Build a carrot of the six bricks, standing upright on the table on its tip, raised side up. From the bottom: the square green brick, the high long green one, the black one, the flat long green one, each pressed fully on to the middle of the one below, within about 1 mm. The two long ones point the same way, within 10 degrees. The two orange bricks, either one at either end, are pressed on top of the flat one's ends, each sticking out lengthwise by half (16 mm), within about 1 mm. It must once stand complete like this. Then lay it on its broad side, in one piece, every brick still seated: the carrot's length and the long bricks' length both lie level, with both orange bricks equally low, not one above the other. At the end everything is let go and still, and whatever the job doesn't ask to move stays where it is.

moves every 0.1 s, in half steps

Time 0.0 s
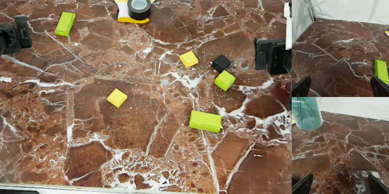C562 R571660369490547588599495514094 L420656377491544589599497511094

L521502487492506502500
L543502474484512505500
L566502458476520507492
L571502452472522510492
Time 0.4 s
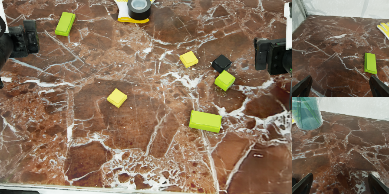C562 R571660369490547588599495514094 L428656373498550587600499503088

L560508455472518510495
L558512455469518512494
L560508455469518514495
L556500459473516512500
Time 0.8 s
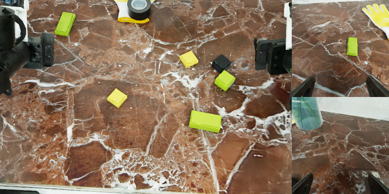C562 R571660369490547588599495514094 L439658366506562578599503490081

L558498457473516512495
L558502453471516512495
L554500457473514512500
L554498455472514510494
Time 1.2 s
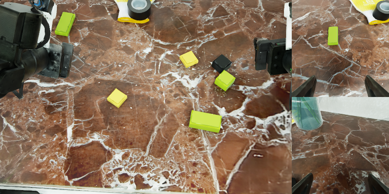C562 R571660369490547588599495514094 L450659359512573568597506477075

L556498453473514512494
L552498455474514509500
L554502455473514512495
L553506451469514512495
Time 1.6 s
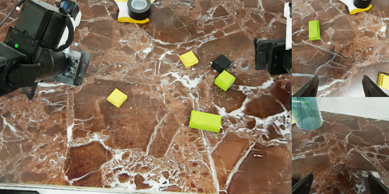C562 R571660369490547588599495514094 L461659352516581557594506465068

L552506455471514512500
L556504453471514512495
L557504449468514510495
L557504451470514510500
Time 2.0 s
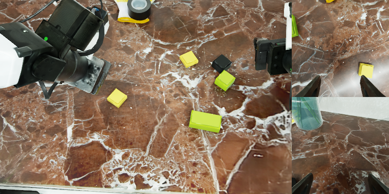C562 R571660369490547588599495514094 L472659346516588544589506454062

L552504453470514508495
L542506458472514510495
L536504462472512508500
L526502471478510507500
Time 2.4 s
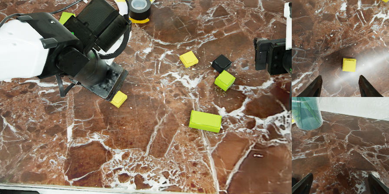C562 R571660369490547588599495514094 L479661341516594531584504446057

L515508479482508505500
L509514485486506505500
L507518490488506505500
L510516495490506505500
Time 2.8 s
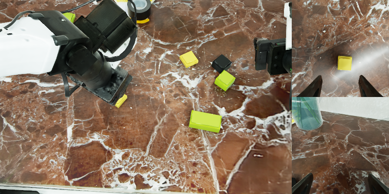C562 R571660369490547588599495514094 L480664339515596525583502444057

L510512497492506502500
L512508501492508502500
L512508501492508500500
L512504501494506500500
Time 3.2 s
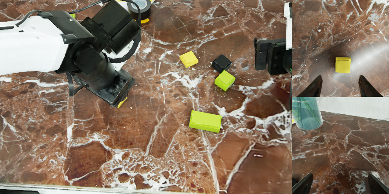C562 R571660369490547588599495514094 L481666338514597521582501443057

L508500500496506500500
L506496502
L506494504
L506494504
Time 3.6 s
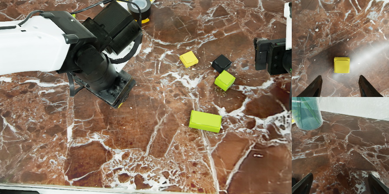C562 R571660369490547588599495514094 L482667338514597520581500442057

L506494504
L504496502
hold
L496502496
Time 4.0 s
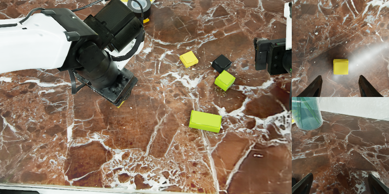C562 R571660369490547588599495514094 L483666339515597520580500441057

L496502496
hold
hold
hold
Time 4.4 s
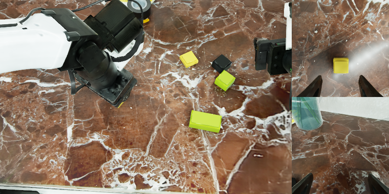C562 R571660369490547588599495514094 L482666338514597519580500440057

hold
L502514506
L503526510500498500500
L503528510
L505528510502498500493
L504524508502498498493
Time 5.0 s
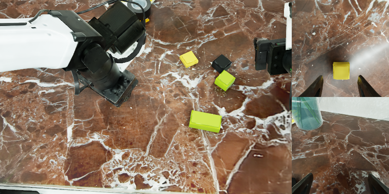C562 R571660369490547588599495514094 L483669340514597519581500441052

L502526506
L498524502
L496524500
L496526500
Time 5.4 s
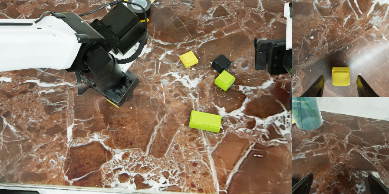C562 R571660369490547588599495514094 L484671341514597520581500441051

L496530500
L496530498
L494524498
L494516496
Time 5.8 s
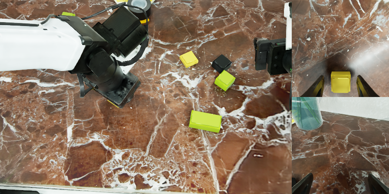C562 R571660369490547588599495514094 L485674341514597520581500441051

L494512496
L492512496
L492512494
L492512494
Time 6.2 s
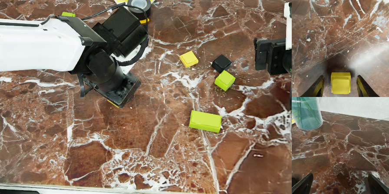C562 R571660369490547588599495514094 L484674341514597520581500441051

L492510494
L496506498
hold
hold
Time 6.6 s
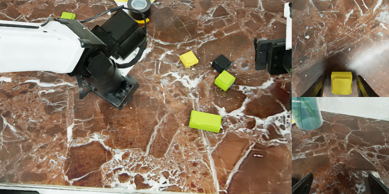C562 R571660369490547588599495514094 L484675341514597520581500441051

hold
hold
hold
L498502498500500502467
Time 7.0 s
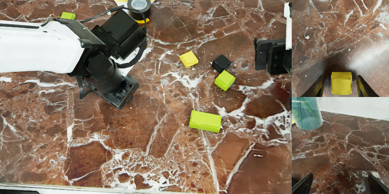C562 R571660369490547588599495514094 L484675341514597520581500441042

L498502498500500502467
L500500498500500500483
L500500498500500500488
L500500498500500500488
L500500498500500500488
L500474498500498500490
L500446498500496500490
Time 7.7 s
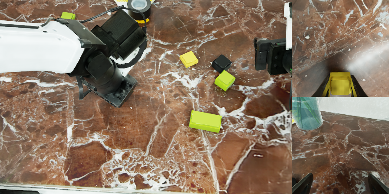C562 R571660369490547588599495514094 L484675340514597519581500441030

L483414519500488500490
L470384544502482498490
L458400568506478496490
L446434571504478498490
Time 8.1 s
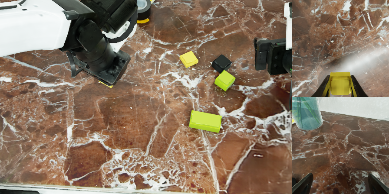C562 R571660369490547588599495514094 L479663348512597521587500450030

L439468561500480500490
L460480538498490500490
L467482548500492500490
L467484556502492498490
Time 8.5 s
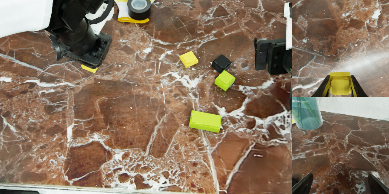C562 R571660369490547588599495514094 L470662355509597521591500459030

L460484570502490498490
L467482556504492498490
L469480558504494498490
L465482560504494498490
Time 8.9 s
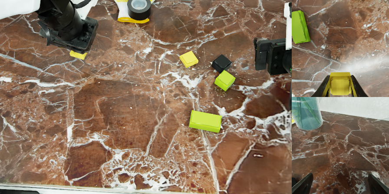C562 R571660369490547588599495514094 L463662364507597522594500466030

L458482572504490498490
L467484556502492500490
L467484556502492500490
L463482560502492500490
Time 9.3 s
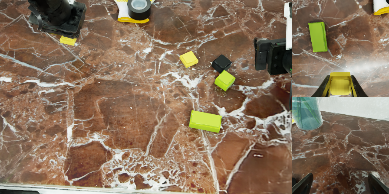C562 R571660369490547588599495514094 L456662373506597522596500473030

L456482569504490498490
L463484552504492500490
L472492542502494500490
L480496537502496500490
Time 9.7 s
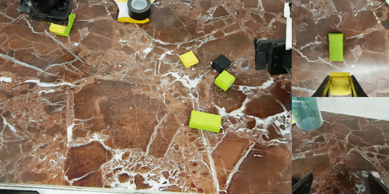C562 R571660369490547588599495514094 L450662381504597523598500480030

L488496533
L489504525
L493510520
L497514520
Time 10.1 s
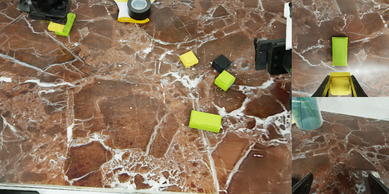C562 R571660369490547588599495514094 L448664383504597523598501482030

L499512516
L499514510
L500514508
L500516508
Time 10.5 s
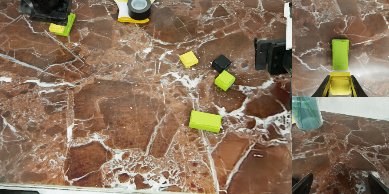C562 R571660369490547588599495514094 L448667384504597524598501481030

L500518506
L500518506
L500514506
L500508508
